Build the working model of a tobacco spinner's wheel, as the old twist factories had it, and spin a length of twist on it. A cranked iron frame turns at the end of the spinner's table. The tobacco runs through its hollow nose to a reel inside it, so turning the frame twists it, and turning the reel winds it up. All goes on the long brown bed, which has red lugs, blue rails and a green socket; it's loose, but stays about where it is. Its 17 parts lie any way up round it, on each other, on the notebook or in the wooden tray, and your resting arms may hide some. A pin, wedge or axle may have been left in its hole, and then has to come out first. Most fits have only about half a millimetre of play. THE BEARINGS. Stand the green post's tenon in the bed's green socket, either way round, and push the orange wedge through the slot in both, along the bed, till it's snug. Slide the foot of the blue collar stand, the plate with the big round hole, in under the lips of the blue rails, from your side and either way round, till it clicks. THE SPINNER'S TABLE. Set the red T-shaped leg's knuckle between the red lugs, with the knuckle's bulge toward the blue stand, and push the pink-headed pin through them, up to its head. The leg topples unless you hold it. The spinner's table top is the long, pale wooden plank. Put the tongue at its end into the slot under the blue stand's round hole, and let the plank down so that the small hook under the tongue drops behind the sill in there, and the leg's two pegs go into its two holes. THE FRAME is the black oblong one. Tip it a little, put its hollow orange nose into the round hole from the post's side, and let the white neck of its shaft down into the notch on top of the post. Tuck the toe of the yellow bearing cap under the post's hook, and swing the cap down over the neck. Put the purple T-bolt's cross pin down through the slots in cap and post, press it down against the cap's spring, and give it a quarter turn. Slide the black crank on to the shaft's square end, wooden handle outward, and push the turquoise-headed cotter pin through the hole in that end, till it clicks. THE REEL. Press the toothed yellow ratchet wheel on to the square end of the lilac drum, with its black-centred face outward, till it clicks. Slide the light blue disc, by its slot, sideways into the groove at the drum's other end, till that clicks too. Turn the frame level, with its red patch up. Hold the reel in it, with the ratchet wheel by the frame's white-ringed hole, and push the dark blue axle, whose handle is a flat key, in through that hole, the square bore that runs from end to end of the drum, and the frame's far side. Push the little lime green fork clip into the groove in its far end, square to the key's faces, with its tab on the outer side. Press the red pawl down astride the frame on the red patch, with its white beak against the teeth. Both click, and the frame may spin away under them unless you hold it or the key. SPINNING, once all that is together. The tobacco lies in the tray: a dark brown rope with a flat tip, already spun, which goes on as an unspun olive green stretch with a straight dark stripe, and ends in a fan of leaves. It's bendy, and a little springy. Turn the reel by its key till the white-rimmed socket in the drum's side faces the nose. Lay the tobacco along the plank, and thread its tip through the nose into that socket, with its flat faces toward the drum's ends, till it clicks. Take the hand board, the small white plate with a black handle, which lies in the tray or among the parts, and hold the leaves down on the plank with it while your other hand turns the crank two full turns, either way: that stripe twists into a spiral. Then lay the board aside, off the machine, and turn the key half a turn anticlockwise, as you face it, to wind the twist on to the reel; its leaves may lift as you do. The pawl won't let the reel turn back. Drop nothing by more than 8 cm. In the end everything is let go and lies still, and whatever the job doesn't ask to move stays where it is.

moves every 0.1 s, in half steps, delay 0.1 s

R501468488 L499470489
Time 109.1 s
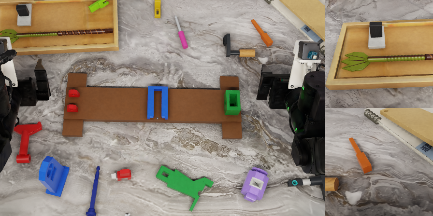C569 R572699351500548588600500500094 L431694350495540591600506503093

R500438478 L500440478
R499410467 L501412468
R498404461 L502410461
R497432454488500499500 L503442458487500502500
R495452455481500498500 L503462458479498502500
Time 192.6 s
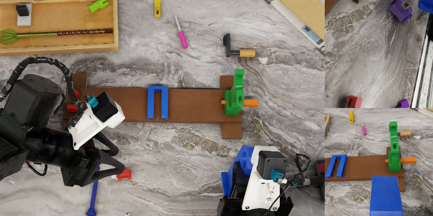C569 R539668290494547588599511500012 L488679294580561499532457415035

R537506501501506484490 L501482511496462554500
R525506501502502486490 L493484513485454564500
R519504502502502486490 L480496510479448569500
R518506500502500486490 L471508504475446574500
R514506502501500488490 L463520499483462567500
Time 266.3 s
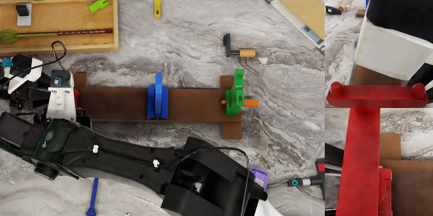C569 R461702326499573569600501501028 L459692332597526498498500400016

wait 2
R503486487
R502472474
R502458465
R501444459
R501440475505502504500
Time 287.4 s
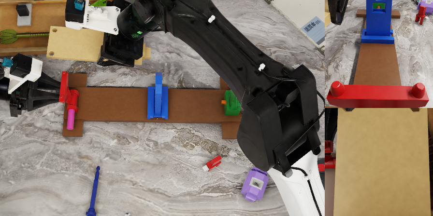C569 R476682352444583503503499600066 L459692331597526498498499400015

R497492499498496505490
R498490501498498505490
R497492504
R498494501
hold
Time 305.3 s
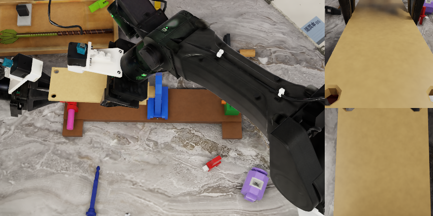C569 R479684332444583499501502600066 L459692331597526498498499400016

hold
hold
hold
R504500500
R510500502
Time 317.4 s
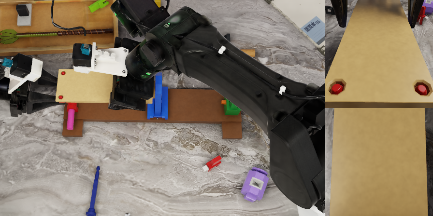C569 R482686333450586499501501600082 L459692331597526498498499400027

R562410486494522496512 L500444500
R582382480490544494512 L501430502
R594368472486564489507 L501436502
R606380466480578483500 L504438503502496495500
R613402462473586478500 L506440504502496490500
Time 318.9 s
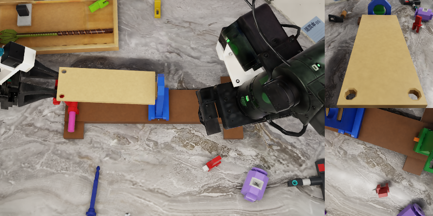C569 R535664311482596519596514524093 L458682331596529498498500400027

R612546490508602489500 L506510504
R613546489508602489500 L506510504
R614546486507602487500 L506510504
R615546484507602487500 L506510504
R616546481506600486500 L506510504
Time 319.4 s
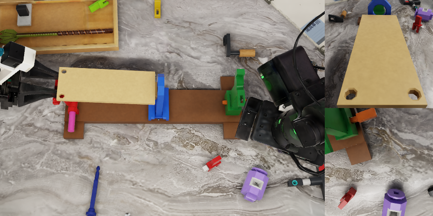C569 R557677304502598522590508458093 L458682331596529498498500400027

R617548478505600484500 L506510504
R619548477503598485500 L506510504
R618548475502596483500 L506510504
R619546473502594483500 L506510504
R615546470502592481500 L506510504
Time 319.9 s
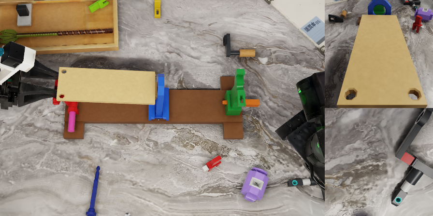C569 R577688297518598512549502413093 L458682331596529498498500400027

R617546469502592481500 L506510504
R583528482502564481500 L506510504
R550512492501534484500 L506510504
R524500503502512486500 L506510504
R520496499500506487500 L506510504
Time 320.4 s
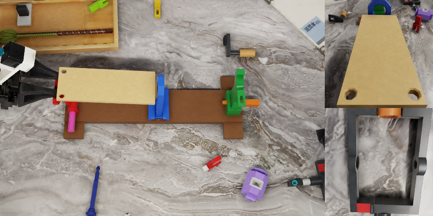C569 R589695293523597504512502401093 L458682331596529498498500400027

R520498494497504486500 L506510504
R519498493495502487500 L506510504
R517498494496502488500 L506510504
R512498494496500493500 L506510504
R507500496 L506510504
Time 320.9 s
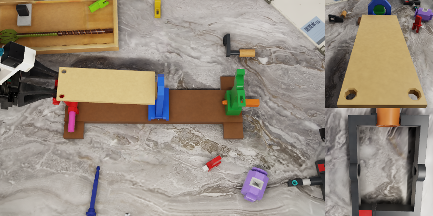C569 R591694294528596505510502401093 L458682331596529498498500400027

R503500496 L506510504
L506510504
L506510504
L506510504
R521512498 L506510504
R543524500497500499500 L506510504
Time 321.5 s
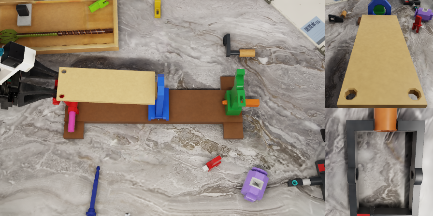C569 R592694293529596503511500401093 L458682331596529498498500400027

R558532504 L506510504
R555532515 L506510504
R542522521506492499500 L506510504
R532520524508490498500 L506512504
R525522523506490499500 L506510504
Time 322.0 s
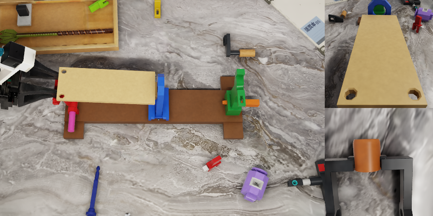C569 R602700291530595498507496400093 L458682331596529498498499400027

R522522520507492501500 L506510504
R519520519507494501500 L506510504
R515516520509496500500 L506510504
R510516520507496501500 L506510504
R506518515505498502500 L506510504
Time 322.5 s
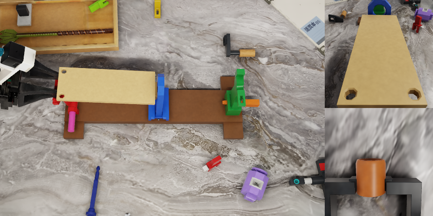C569 R606704293531595500510497401093 L458682331596529498498499400027

R505522511504498503500 L506510504
R505516513506498504500 L506510504
R503510514508498503500 L506510504
R501504515508498503500 L506510504
R498502514508498503500 L506510504
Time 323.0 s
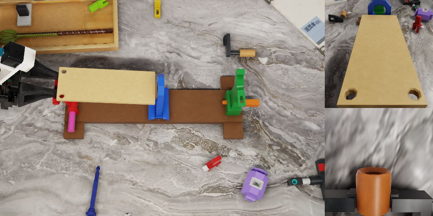C569 R607707292531595499510496401093 L458682331596529498498499400027

R498502514506498504500 L506512504
R497502513506498504500 L506510504
R498502510506500504500 L506510504
R499502507 L506510504
R497500504 L506510504
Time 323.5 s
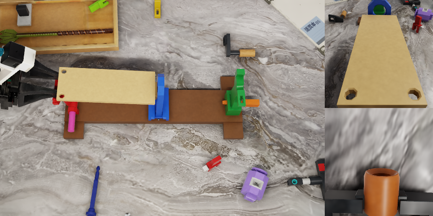C569 R607707294530595502510499401093 L458682331596529498498499400027

L506510504
L506510504
L506510504
R500500500499500498460 L506510504
R500500500499500498460 L506512504
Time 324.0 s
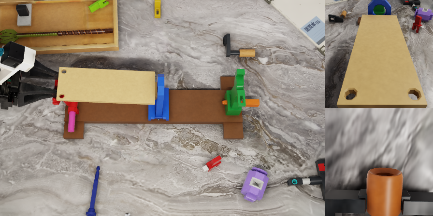C569 R607707294530595503510499401086 L458682331596529498498499400027

R502500499499500498460 L506510504
R502498499499500498460 L506512504
R502500499499500498460 L506510504
L506510504
L506510504
L506510504
L506510504
L506510504
L506510504
L506510504
L506510504
R497462499 L506510504
R496426500 L506510504
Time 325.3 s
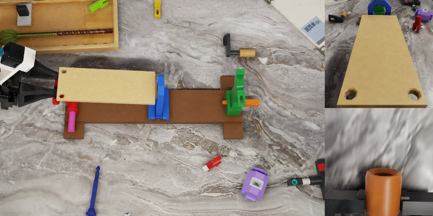C569 R607707294530595502510499401079 L458682331596529498498499400027

R477406512497478499490 L506510504
R461400525499456498490 L506510504
R436418524491434500490 L506510504
R422430520485422501490 L506510504
R420434523484414499490 L506510504
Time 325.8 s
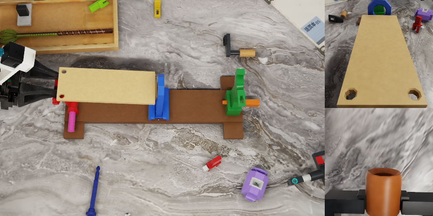C569 R600692299531595509533498406079 L458682331596529498498499400027

R420432528486412498490 L506510504
R418430529488410499490 L506510504
R419430530488410499490 L506510504
R417432531488410499490 L506510504
R414436530487408500490 L506510504
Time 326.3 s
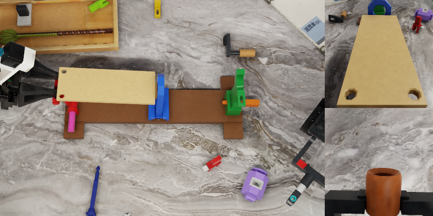C569 R584680306526595518579490439079 L458682331596529498498499400027

R413438531485406501490 L506510504
R412438530486406503490 L506510504
R412438530486406503490 L506510504
R409438529484404504490 L506510504
R409438529483404502490 L506510504
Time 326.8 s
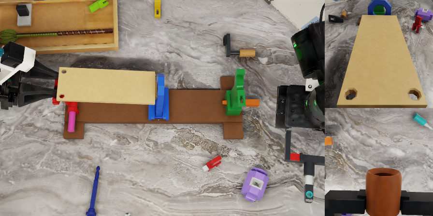C569 R568669314517596523599484493079 L458682331596529498498499400027

R408438527483402502490 L506510504
R409444524484402504490 L506510504
R409448520484402504490 L506510504
R409468520483402502490 L506510504
R408484518481400503490 L506510504
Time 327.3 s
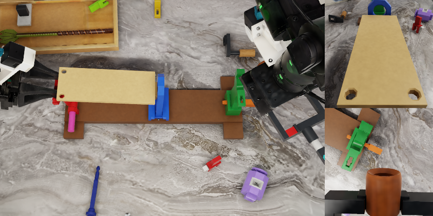C569 R552658323506597522585484550079 L458682331596529498498499400027

R408518518478400500490 L506510504
R409540520478400500490 L506510504
R407560521478400500490 L506510504
R406568523479400504490 L506510504
R408564527483406506490 L506510504
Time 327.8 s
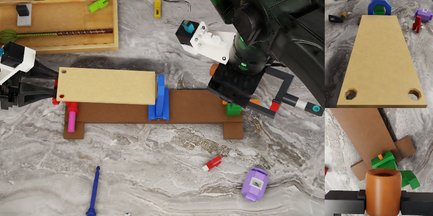C569 R536667328503600509541491591079 L458682331596529498498499400027

R414556529484412508490 L506510504
R436530519490438512490 L506510504
R457508509495462512490 L506510504
R470496498497480513490 L506510504
R470496498497490513490 L506510504
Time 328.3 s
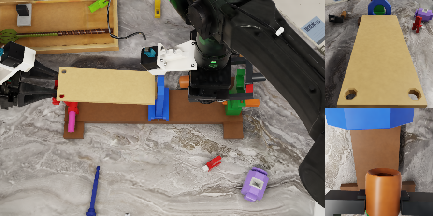C569 R526678333503600502502498600079 L458682331596529498498499400027

R465502498497494513490 L506510504
R464506496495496512490 L506510504
R464512496494496510490 L506510504
R466516495494498510490 L506510504
R470510495494498510490 L506510504
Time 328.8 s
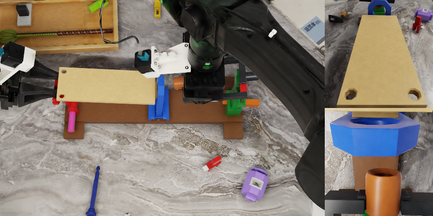C569 R522679333502600503499497600079 L458682331596529498498499400027

R478502496495500512490 L506510504
R483502493494500510490 L506510504
R485502492493500508490 L506510504
R485502492493500508490 L506510504
R486502491491500509490 L506510504
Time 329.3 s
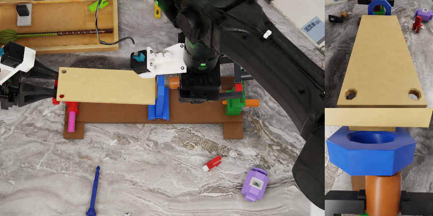C569 R521680334501600504498496600079 L458682331596529498498499400027

R487502493493500508490 L506510504
R491500496494502505490 L506510504
R496496497 L506510504
R497494499 L506510504
R502494499 L506510504
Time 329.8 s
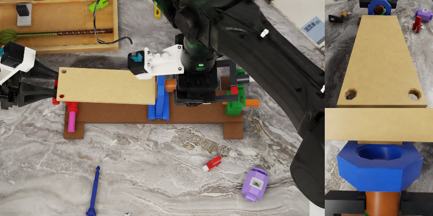C569 R519681332497600500498500600079 L458682331596529498498499400027

R503496501 L506510504
L506510504
L506510504
L506510504
L506510504
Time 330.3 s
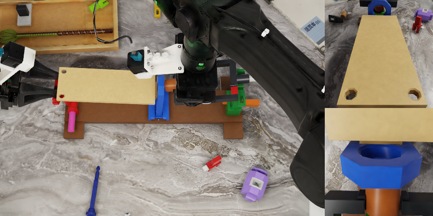C569 R519680332497600500498500600079 L458682331596529498498499400027

L506510504
L506512504
L505514504
L505516504
L505518504
L504518503
L504516503
L504516503
L504516503
L504516503
L504516503
L504516503
L504516503
R499502498501498506490 L504516503
R498502496501498511490 L504516503
R497506495502498517490 L504516503
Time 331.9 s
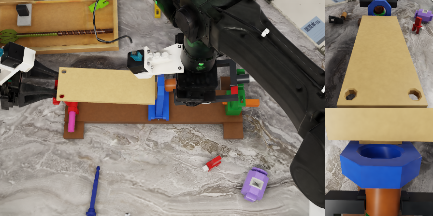C569 R519680332497600500499500600079 L458682331596528498498499400027

R497502495502498521490 L504516503
R493490499505498527490 L504516503
R487482502506496529490 L504516503
R487482500506496524490 L504516503
R489484497505496518490 L504516503
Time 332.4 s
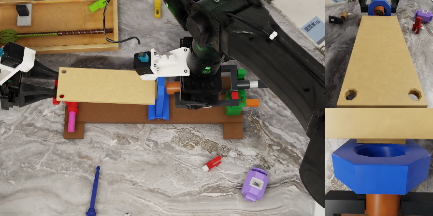C569 R520684332489599499500501600079 L458682331596528498498499400027

R491484496505496513490 L504516503
R493482495504496512490 L504516503
R493482495503496510490 L504516503
R493482495503496510490 L504516503
R495484496504496507490 L504516503
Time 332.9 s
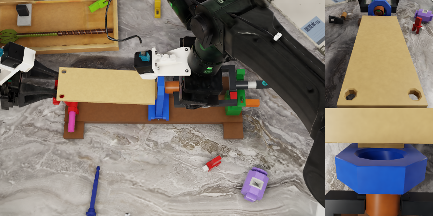C569 R519683332485599499499501600079 L458682331596528498498499400027

R498490496 L504516503
L504516503
L504516503
R500504500 L504516503
L504516503
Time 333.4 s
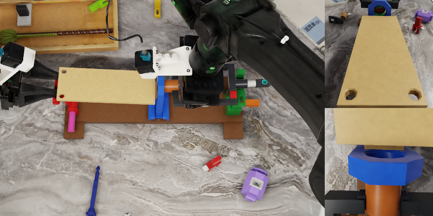C569 R518681332482598500497499600079 L458682331596528498498499400027

L504516503
L504516503
L504516503
L504516503
L504516503
L504516503
L504516503
L504516503
L504516503
R500504500498502501490 L504516503
R501506502499500503490 L504516503
R498506501 L504516503
R496506500 L504516503
R490506498 L504516503
R486506498 L504516503
R481506498 L504516503
R478506500 L504516503
R476504501 L504516503
R479502502 L504516503
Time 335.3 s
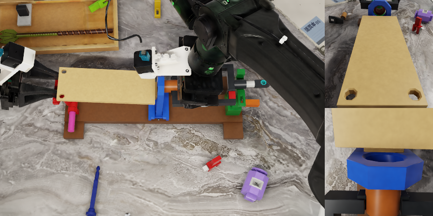C569 R517682332482598500498499600079 L458682331596528498498499400027

R484500504 L504516503
R487500502 L504516503
R488500504 L504516503
R488500504 L504516503
R488502504 L504516503
R490500503 L504516503
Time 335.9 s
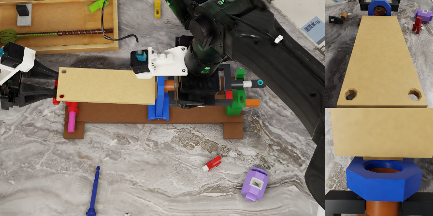C569 R516682332482598500498500600079 L458682331596528498498499400027

R494500501 L504516503
R496500502 L504516503
L504516503
L504516503
L504516503
R496500502501500502490 L504516503
R491502500500500504490 L504516503
R493502499 L504516503
R495502498 L504516503
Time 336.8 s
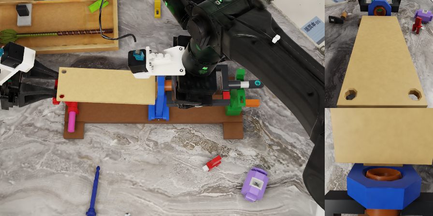C569 R515682332481598499498500600079 L458682331596528498498499400027

R496502497 L504516503
R496502497 L504516503
R496502497 L504516503
R496502497 L504516503
R496502497 L504516503
R496502497 L504516503
L504516503
L504516503
L504516503
R499502498500500504490 L504516503
L504516503
R499502498501500506490 L504516503
R502502499501500506490 L504516503
R502504499499500507490 L504516503
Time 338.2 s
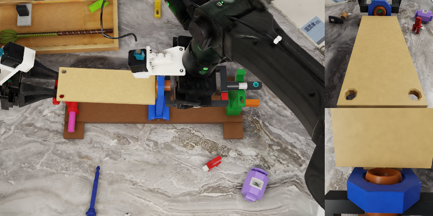C569 R514682332478598500498500600079 L458682331596528498499499400027

R502504499497500508490 L504516503
R501504497498500510490 L504516503
R500504496497498511490 L504516503
R500500500500500500490 L502514504
R500500500500500500490 L504516503
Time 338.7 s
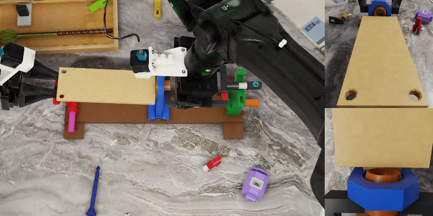C569 R514682332475597501498498600079 L458682331596527498499499400027

L504514503
L502514504
R507500501497502499490 L502514504
R510500502496502497490 L502514504
R510500502 L504516503
R509500500 L502514504
R507500501 L502516504
R507500501 L504514503
R504500500 L502514504
R504500500 L502516504
R505500502 L502514504
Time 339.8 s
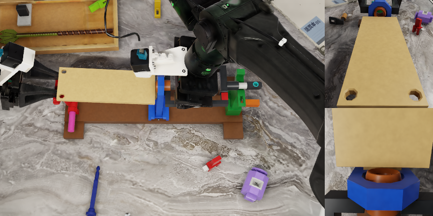C569 R514682332475597500498499600079 L458682331596527499499499400027

R504500503 L502514504
R504500503 L502516504
R504500503 L502514504
L502514504
L502514504
L502516504
L502516504
L502514504
L502514504
L502514504
L502514504
R503500501500500500490 L502514504
R503500501500500504490 L502514504
R501502502 L502516504
R500502500500500509490 L502516504
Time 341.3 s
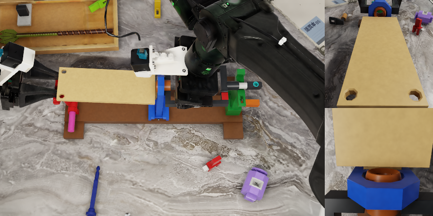C569 R514682332475597499498500600079 L458682331596526499499499400027

R501504497498500510490 L502514504
R499504498499498512490 L502514504
R499504498500498509490 L502516504
R499504498501498506490 L502514504
R501504497 L502514504
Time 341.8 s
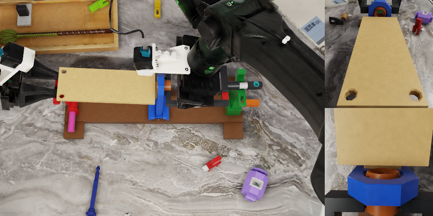C569 R514682332471596498499502600079 L458682331596526499499499400027

R501504497 L502514504
R501504497 L502514504
R501504497 L502514504
R501504497 L502514504
R501504497 L502514504
R501500497 L502514504
R501498497502500499490 L502514504
L502516504
L502516504
L502514504
L502514504
L502514504
L502514504
L502514504
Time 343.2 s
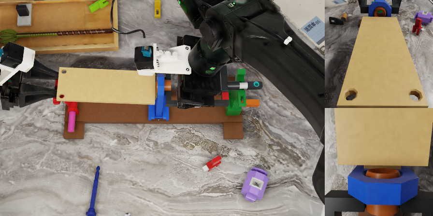C569 R514682332470595498499501600079 L458682331596526499499499400027

L502514504
L502514504
L502516504
R500500500499500503490 L502514504
R500500500500500504490 L502514504
R499502498499500507490 L502514504
R499502498498500510490 L502514504
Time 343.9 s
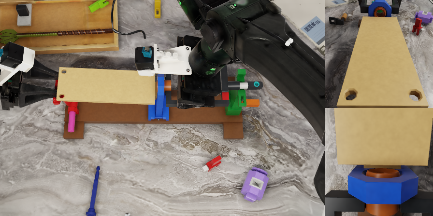C569 R514682332469595500499500600079 L458682331596526499499499400027

R499502498497500511490 L502514504
R499504498497500511490 L502514504
R499502498496500509490 L502516504
R499504498496500506490 L502514504
R499504498496500505490 L501514502
